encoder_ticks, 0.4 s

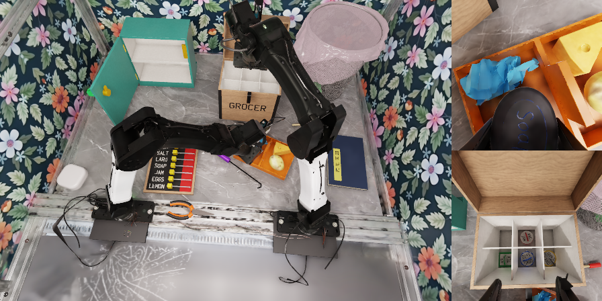R joints 35 116 134 -77 22 32, 423 -87 289, 60 -5 -80, -6 -100 2, 50. L joints -64 114 74 -17 -11 -16, 245 -113 43, 39 -38 -84, -71 -70 -1, 55. Camera -197 -49 878, 46 3 -89, 7 -100 0
2445,3369,3578,1171,2304,2415,50,1321,3347,2891,1853,1926,1870,55

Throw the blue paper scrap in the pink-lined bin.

2445,3372,3585,1167,2304,2415,50,1349,3205,2866,1769,1895,1858,51
